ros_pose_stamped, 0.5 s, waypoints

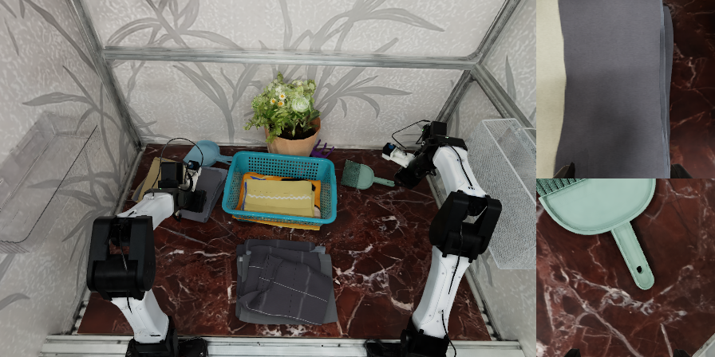R 515 -393 111, 35 5 -94, 72 -66 23, 57. L 438 293 73, 58 -14 -80, -23 -97 0, 58. Camera -126 67 891, 62 -1 -78, 1 -100 2
right_pose: {position: {x: 0.5150, y: -0.3930, z: 0.1113}, orientation: {x: 0.894, y: 0.411, z: 0.172, w: 0.050}}
right_gripper: {position: 0.0570}
left_pose: {position: {x: 0.4382, y: 0.2933, z: 0.0733}, orientation: {x: 0.942, y: -0.111, z: 0.314, w: 0.037}}
left_gripper: {position: 0.0575}

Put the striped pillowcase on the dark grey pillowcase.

right_pose: {position: {x: 0.5302, y: -0.3968, z: 0.1047}, orientation: {x: 0.868, y: 0.465, z: 0.172, w: 0.028}}
right_gripper: {position: 0.0580}
left_pose: {position: {x: 0.4554, y: 0.2899, z: 0.0907}, orientation: {x: 0.927, y: -0.121, z: 0.353, w: 0.045}}
left_gripper: {position: 0.0582}
